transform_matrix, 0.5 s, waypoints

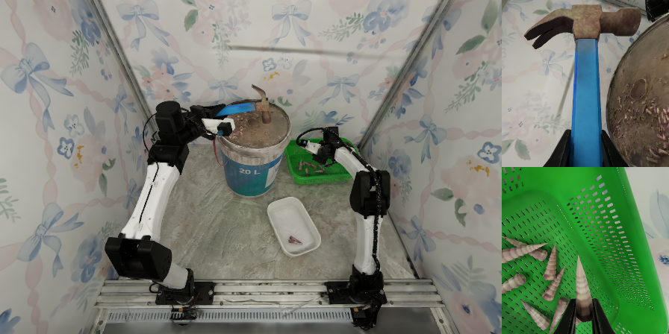R 603 -264 99, 61 6 -79, 73 -41 54, 14. L 439 164 478, 73 -68 -2, -20 -19 -96, 25. Camera -119 78 884, 63 -1 -78, 0 -100 1
right matrix: 0.294 0.733 0.613 0.603 0.909 -0.413 0.058 -0.264 0.296 0.540 -0.788 0.099; gripper: 0.014
left matrix: -0.652 -0.198 0.731 0.439 -0.708 -0.185 -0.682 0.164 0.271 -0.962 -0.020 0.478; gripper: 0.025

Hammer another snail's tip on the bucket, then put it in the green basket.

right matrix: 0.354 0.736 0.577 0.613 0.889 -0.456 0.037 -0.279 0.290 0.500 -0.816 0.035; gripper: 0.000
left matrix: -0.652 -0.202 0.731 0.438 -0.706 -0.191 -0.682 0.164 0.278 -0.961 -0.018 0.476; gripper: 0.000
